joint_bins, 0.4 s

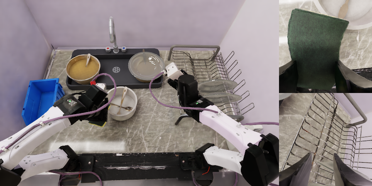R joints 28 68 40 5 28 -36, 353 -230 209, 95 -5 -32, 20 -69 70, 37. L joints -42 64 55 -58 -15 -33, 185 170 156, 48 -7 -88, -11 -99 3, 53. Camera -121 9 860, 51 -3 -86, -2 -100 2

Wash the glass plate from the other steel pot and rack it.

134 142 111 173 117 90 116 142 131 168 104 120 151 92
